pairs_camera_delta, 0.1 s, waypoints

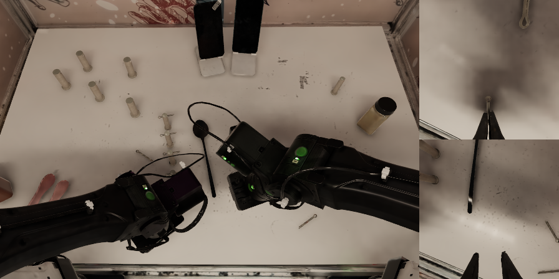R 72 101 616, -19 25 95, 93 -26 25, 26. L -112 195 662, -5 39 92, 77 -57 29, 2. Camera 700, -1 -44 -90

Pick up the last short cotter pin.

R: position x=+0 y=+0 z=+1 rotation rx=-0.4 ry=+0.4 rz=-0.4 grip=+1 | L: position x=+1 y=+2 z=+9 rotation rx=+0.7 ry=+0.0 rz=-0.9 grip=-2
